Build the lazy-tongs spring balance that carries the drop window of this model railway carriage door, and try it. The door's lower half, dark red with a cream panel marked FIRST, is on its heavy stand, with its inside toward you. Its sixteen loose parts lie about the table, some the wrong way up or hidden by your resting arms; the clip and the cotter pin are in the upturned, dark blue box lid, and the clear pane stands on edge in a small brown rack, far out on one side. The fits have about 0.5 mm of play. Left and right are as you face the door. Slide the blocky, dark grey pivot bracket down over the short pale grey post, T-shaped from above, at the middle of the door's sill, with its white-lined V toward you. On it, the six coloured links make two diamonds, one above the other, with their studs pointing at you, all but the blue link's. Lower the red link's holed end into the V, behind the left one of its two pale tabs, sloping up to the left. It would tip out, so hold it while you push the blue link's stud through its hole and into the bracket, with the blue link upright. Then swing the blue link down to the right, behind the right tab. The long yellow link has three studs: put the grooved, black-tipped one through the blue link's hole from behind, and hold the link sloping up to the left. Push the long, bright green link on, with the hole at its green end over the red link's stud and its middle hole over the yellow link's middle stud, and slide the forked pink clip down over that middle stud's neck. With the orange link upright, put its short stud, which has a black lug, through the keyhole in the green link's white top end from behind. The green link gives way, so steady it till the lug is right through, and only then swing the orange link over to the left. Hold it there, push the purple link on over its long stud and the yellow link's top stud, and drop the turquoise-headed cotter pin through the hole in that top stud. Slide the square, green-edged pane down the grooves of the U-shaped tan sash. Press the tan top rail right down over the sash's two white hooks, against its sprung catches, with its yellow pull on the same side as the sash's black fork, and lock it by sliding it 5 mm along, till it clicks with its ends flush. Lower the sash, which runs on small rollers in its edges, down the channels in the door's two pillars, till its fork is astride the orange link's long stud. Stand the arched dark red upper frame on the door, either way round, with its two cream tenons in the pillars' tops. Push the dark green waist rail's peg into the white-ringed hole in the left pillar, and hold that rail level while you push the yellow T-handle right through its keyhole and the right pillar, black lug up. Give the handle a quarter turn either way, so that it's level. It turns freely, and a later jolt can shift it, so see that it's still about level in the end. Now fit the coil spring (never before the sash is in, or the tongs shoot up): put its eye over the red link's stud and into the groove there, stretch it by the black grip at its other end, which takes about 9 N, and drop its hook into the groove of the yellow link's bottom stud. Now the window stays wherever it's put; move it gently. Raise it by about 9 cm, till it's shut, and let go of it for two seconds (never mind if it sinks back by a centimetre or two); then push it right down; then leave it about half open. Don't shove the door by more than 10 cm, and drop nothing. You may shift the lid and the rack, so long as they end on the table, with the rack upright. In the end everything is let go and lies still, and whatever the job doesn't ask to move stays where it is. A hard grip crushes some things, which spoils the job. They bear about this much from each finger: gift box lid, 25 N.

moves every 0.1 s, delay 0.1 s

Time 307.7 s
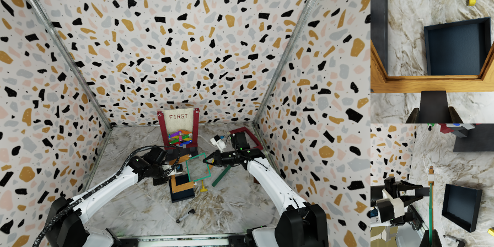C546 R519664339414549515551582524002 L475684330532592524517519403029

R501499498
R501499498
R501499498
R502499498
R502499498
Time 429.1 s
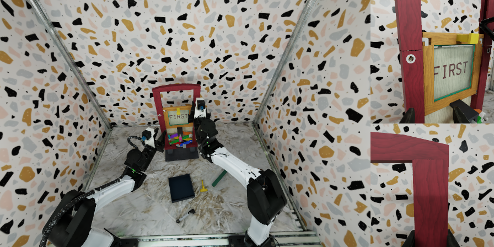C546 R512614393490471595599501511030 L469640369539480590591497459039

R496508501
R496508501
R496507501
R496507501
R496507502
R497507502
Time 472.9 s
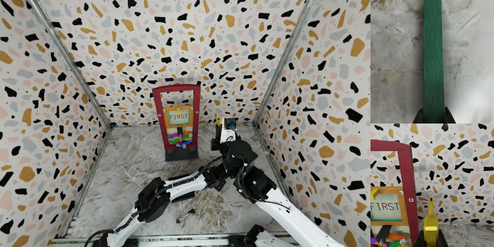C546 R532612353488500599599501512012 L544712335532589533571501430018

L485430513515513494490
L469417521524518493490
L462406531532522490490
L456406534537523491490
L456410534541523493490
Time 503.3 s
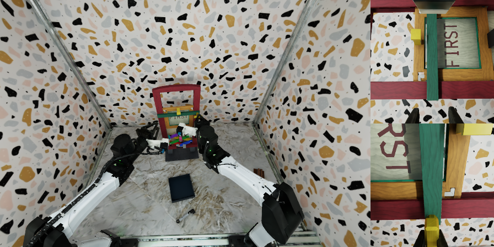C546 R515629383492500600502400500013 L465630366548500588502600499030

R500501501499499499512
hold
hold
hold
hold
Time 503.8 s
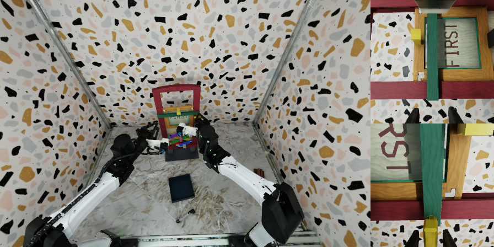C546 R515629384491500600501400500025 L465630366548500588502600499030

hold
hold
hold
hold
hold
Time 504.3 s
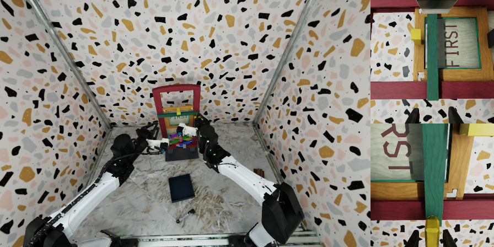C546 R515629384491501600501400501025 L465630366548500588502600499030

R500499496
R499499492
R500500481
R503501472
R505510457496497499500
R508515448493495498500
R510531439486490495500
R509546434480485494500
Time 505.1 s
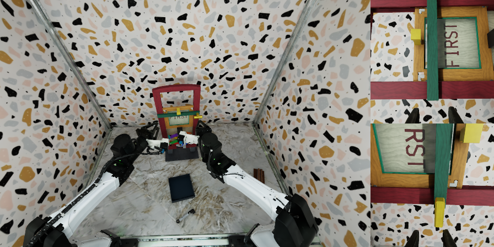C546 R516632372487505599498400505025 L465630366548500588502600499030

R507561431474482493500
R505570429470479492500
R502575428467479492506
R502578427465479492506
R499579426463480492500
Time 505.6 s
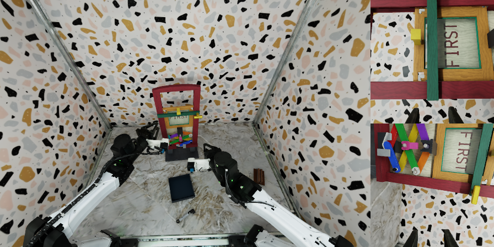C546 R520647346468532589487405529029 L465630366548500588502600499030

R498580426461481492500
R495579427459482492500
R494579427458484492500
R491578428457486492500
R489578429456487491500
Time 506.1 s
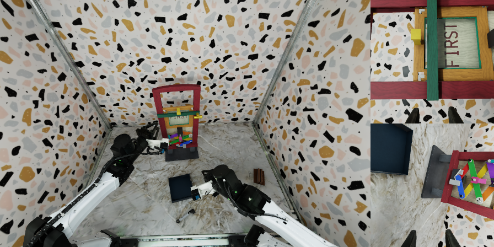C546 R518670322454567559469426560031 L465630366548500588502600499030

R487577434456490489500
R486574437457492488500
R490560448465494489500
R495548458472497491500
R501529471482499495500
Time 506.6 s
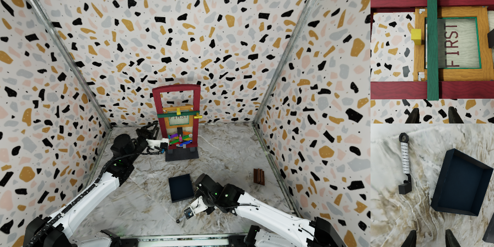C546 R510695303461591516452465581031 L465630366548500588502600499030

R504517479488500497500
R506511484492500498500
R507510485494499498500
R507510486494499497500
R507510486494499497500
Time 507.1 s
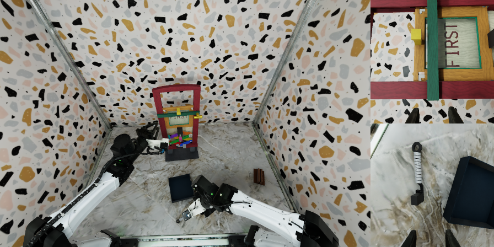C546 R509698300462592508452473583031 L465630366548499588502600500030

R507508489495499497500
R506506492497500498500
R504504495
R502502498
hold
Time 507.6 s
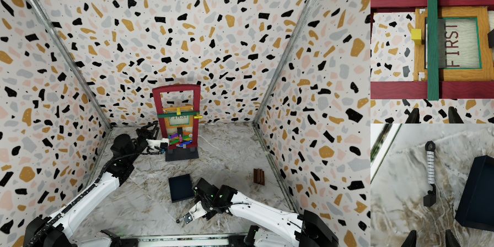C546 R511701297464593504451478584031 L465630366548499588502600500030

R499498501
R499498501
R499498501
R499498501
R499498501
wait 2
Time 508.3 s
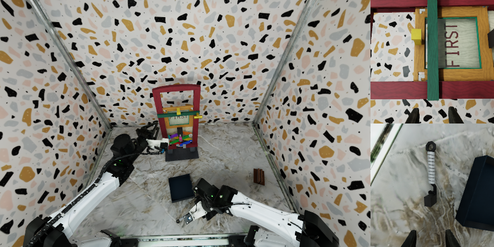C546 R511701297464593504451478584031 L465630366548499588502600500030

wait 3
R494505504503499502500
R488511507505499505500
R485521508506499506500
R485527508505499505500
R486528508505500504500
R488518509505500503500
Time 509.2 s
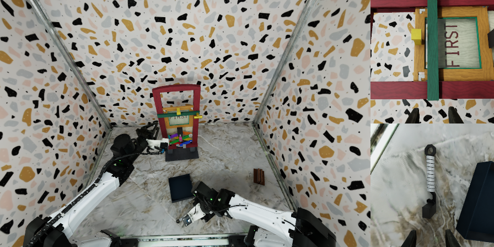C546 R508707297461592505450474583031 L465630366548499588502600500030

R491514508504501502500
R493513507503501501500
R496516505
R499517503
R499515503
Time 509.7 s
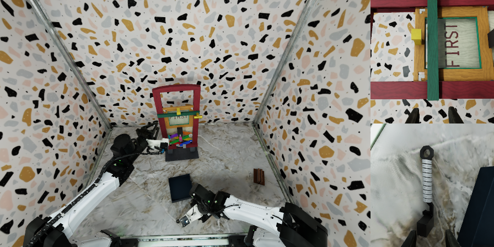C546 R506711298459591507450471582031 L465630366548499588502600500030

R499512503
R500512502501501498500
R501513502
R502513502
R502511502
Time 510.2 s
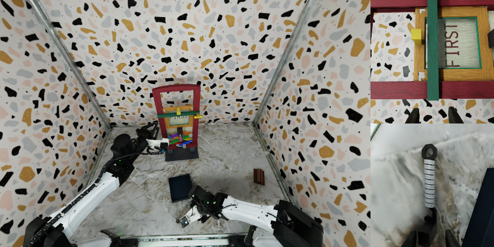C546 R505714297459591507450471582031 L465630366548499588502600500030

R502508502
R502507502
R502507502
R502507502
R502506502
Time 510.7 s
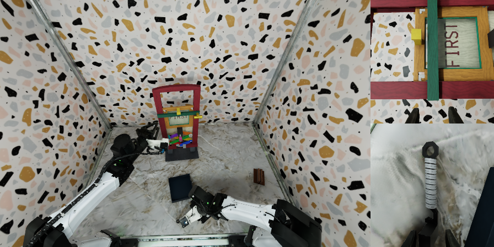C546 R505716298459591508450471582031 L465630366548499588502600500030

R501503501
hold
hold
hold
hold
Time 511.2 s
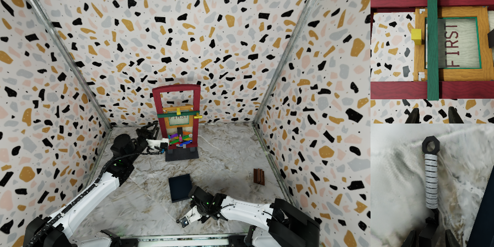C546 R506717298460591508451471582031 L465630366548499588502600500030

hold
R501500500499499499469
R500500500499499499469
R500500500499499500487
R500500499499500500489
R500500499499500500489
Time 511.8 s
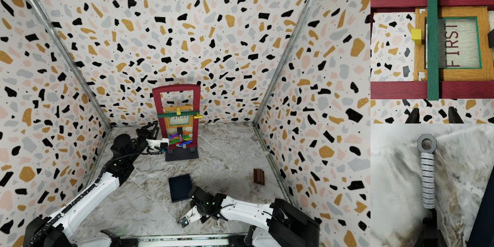C546 R506717298460591508451471582011 L465630366548499588502600500030

R500500499499499500490
hold
hold
hold
hold
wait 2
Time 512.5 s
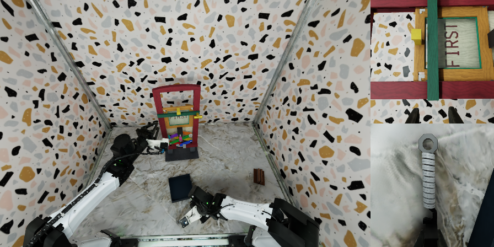C546 R505717298460591508450471582011 L465630366548499588502600500030

hold
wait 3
R502495500500501499490 L499513500491497498500
R505491498499501498490 L498525499483494497500
R502476502501501499490 L498543495469489495510
R499462506504501502490 L500554490460486493510
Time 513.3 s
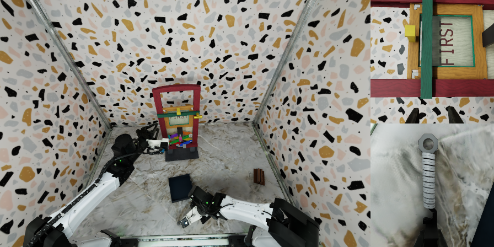C546 R507716297463593505449475582011 L465634366545506589504600491032

R491448528516502509490 L501556485454484491505
R487444546526503513490 L499557484452482490500
R487446569539507517490 L499561484450480491500
R484445586549510521490 L499569484448480492500
R484441596555514524490 L499568484449481493500
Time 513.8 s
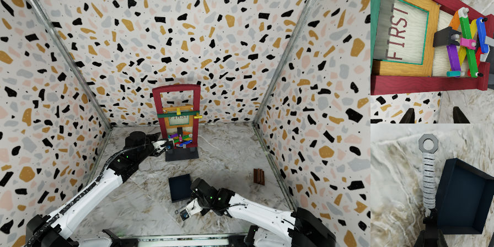C546 R504701309453585525455453576011 L468649362534545583522582446039

R487438597558517524490 L498563483452482494500
R490435596558521523490 L500548486462486495500
R492432594557524524490 L501536488471490496500
R496434589554526523490 L502523489481495497500
R499434585551528522490 L502512492488498498500
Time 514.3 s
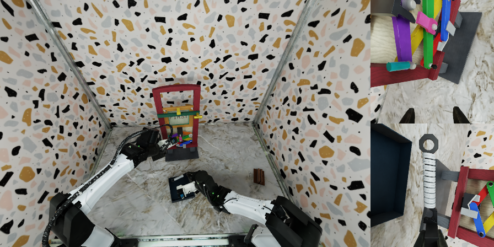C546 R500692340450549571477413543011 L469665360525576560540549422039

R500444571542524519490 L502507494493500499500
R500448558535520516490 L502504496495500500500
R503446534526514515490 L502505497496501500500
R504451518520509513490 L502505498496501500500
R506459508514507511490 L502504498497501500500
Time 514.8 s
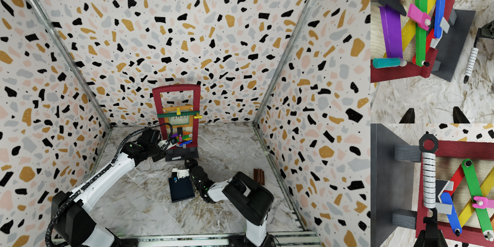C546 R497689362462518591490402515011 L469667359525579557542544421039

R505468505511505510490 L501503499
R505473504509505509490
R505474504508504508490
R504478503507504507490
R502482502505502506490
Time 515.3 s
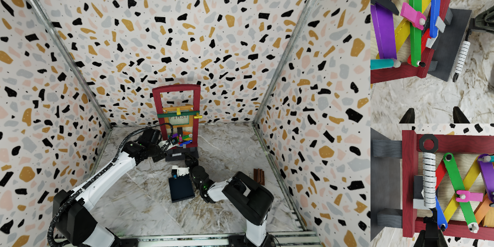C546 R498684363465510593495401509011 L470668358526580554542542419039

R501486502504502505490
R500491501503500503490
R500494500
hold
hold
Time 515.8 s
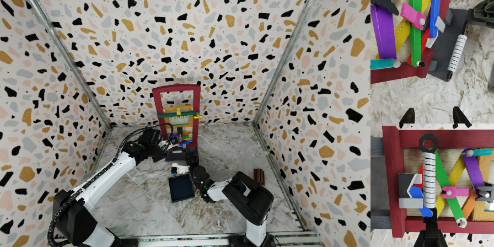C546 R499679364467504594499400504011 L470668358526580554542542419039

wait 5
R500501502
R499501504
R498501509499501500490
R497500513
R496503511
R497509510497500499490
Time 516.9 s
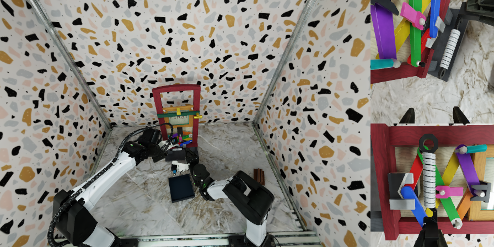C546 R499676366468502595502400502011 L470668358526580554542542419039

R496515509496499498490
R496515510496499497490
R496515510496499497490
R496514510496499497490
R495514508496499498490
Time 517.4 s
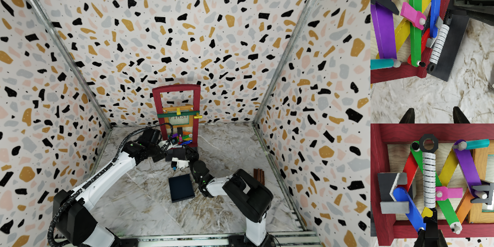C546 R499675370468501595502400502011 L470668358526580554542542419039

R496514507496499498490
R496515504496499498490
R496515503497499497490
R496514502497499497490
R496514502497499498490
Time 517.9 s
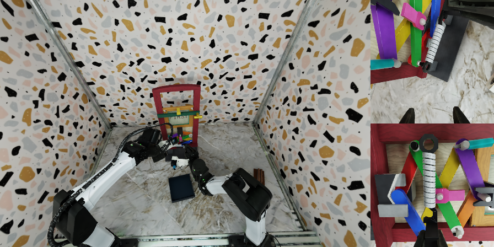C546 R499676371468502595502400503011 L470668358526580554542542419039

R497512502497499498490
R498511502497500498490
R499508501
R499503501
R500501500
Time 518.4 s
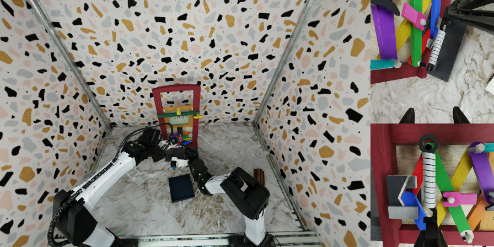C546 R498679372468505594500400505011 L470668358526580555542542419039

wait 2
R499500499
R498500498501502500490
R498500498
R499500499501503500490
R500497500501503500490
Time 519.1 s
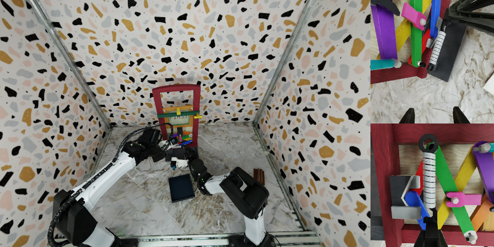C546 R498680372468506595499400506011 L470668358526580555542542419039

R501496502502503500490
R501496502502503500490
R501498501
R501498501
R501497500
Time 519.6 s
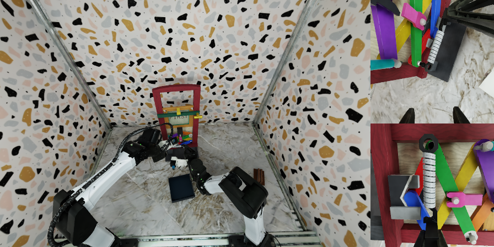C546 R498680373470506595500400506011 L470668358526580555542542419039

R500497500
R500497500
R500497501
R500497501
R499497500
R499497500
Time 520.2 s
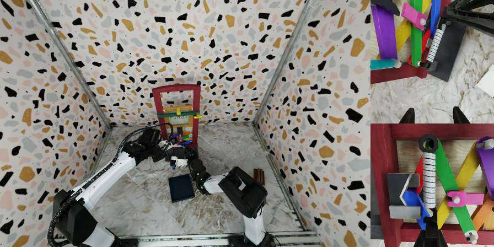C546 R498680373472505596499400505011 L470668358526580555542542419039

R499498500
hold
hold
hold
hold
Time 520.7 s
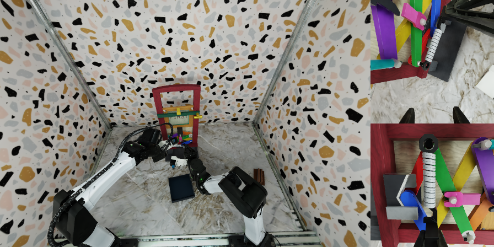C546 R498679373472504596500400504011 L470668358526580555542542419039

R499501499
R498501498499499500490
R498500498
R498500499
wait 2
R500501501
R502501502
R502501502
R502501503
R501501502
R501502502
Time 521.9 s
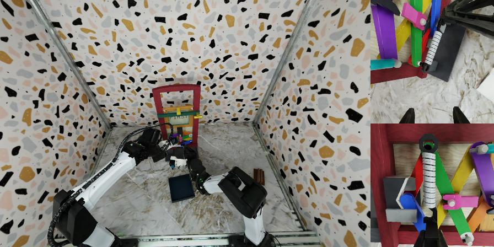C546 R497679373471504596500400504011 L470668358526580555542542419039

R501502502
R501503503
R501502503
R502502503
R502502503
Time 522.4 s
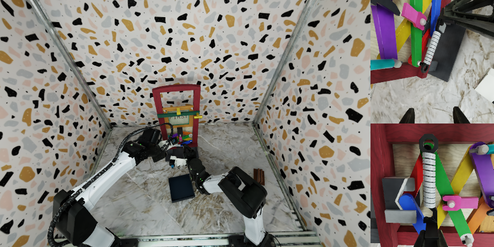C546 R497679373471504596500400504011 L470668358526580555542542419039

R501502503
R501502503
R502502503
R502502504
R502502504
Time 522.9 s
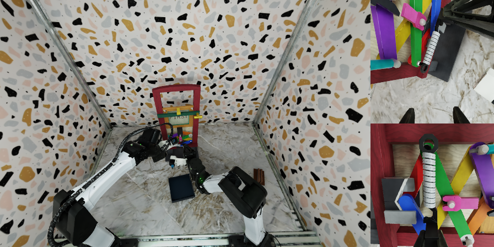C546 R497679374470505595500400505011 L470668358526580555542542419039

R500502503
R499502502
R499502501499503500490
R499502501499505500490
R499502501499506500490
R500502502500506500490
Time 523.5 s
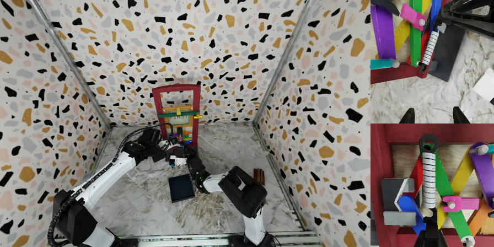C546 R497679374471505596500400505011 L470668358526580555542542419039

R500502502500505500490
R500502503500504500490
R500502504500503500490
R500502504
R499501503
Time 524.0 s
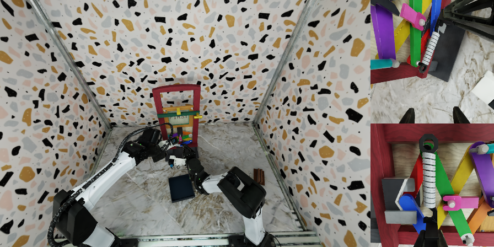C546 R497679373473505596501400505011 L470668358526580555542542419039

R499501503
R499501503
R499501503
R500501502
R501501501
R502502499500500499490
R503502497
R504502496500499499490
R504502495
R505502495
R505501496
R504500496
R504499496
R504499496
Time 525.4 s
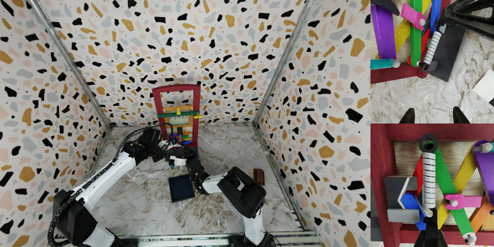C546 R497680373474505596500400506011 L470668358526580555542542419039

R503498497
R501494498
R500492499
R500492499
R500494499
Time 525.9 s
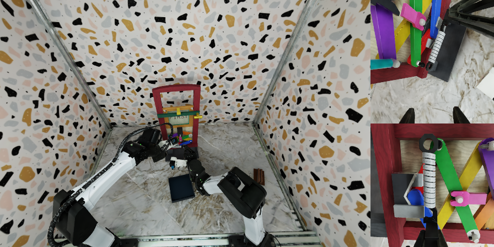C546 R498681372473506596499400506011 L470668358526580555542542419039

R500497499
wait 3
R499500500
R499500501500499500490
R499500502
R498499502
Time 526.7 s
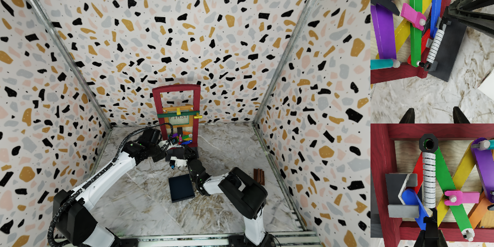C546 R498679372473505596500400505011 L470668358526580555542542419039

R499499502
R500499503
R500499503
R500499503
R499499503
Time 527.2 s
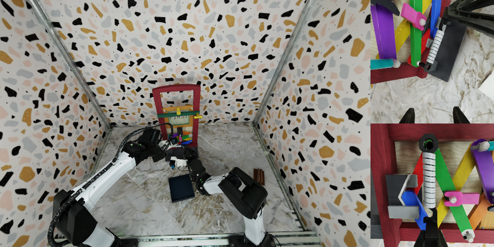C546 R498679372472505596500400505011 L470668358526580555542542419039

R498499502
R498499502
R499500502
R499501502
R500503501
R500503501
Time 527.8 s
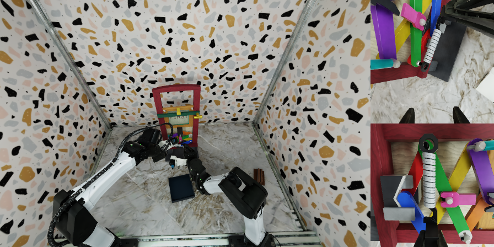C546 R498678373472504596500400504011 L470668358526580555542542419039

R500504500
R500504500
R500503500
R500502500
R500502500
R500502500
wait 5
R500502500
R500502500
R500503500
R500503500
R500503500
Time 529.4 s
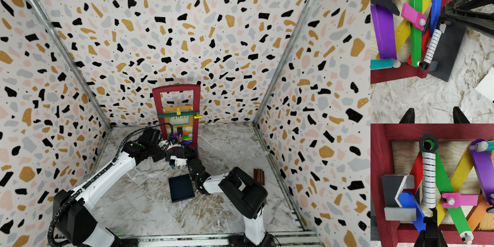C546 R498679373472505596500400505011 L470668358526580555542542419039

hold
hold
hold
hold
hold
